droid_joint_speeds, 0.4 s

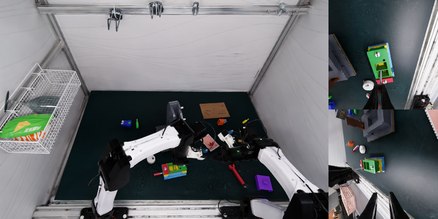R joints 1 67 43 -53 -45 5, 210 -182 132, 15 71 -69, 8 -70 -71, 18. L joints -59 112 102 -77 0 33, 199 -21 134, 1 -2 -100, -100 4 -1, 7. Camera -121 56 877, 64 -1 -77, -1 -100 1

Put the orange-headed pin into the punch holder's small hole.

[-0.14, -0.18, -0.14, 0.02, -0.02, -0.74, 0.80, 0.00, 0.00, 0.00, 0.00, 0.00, -0.01, 1.00]
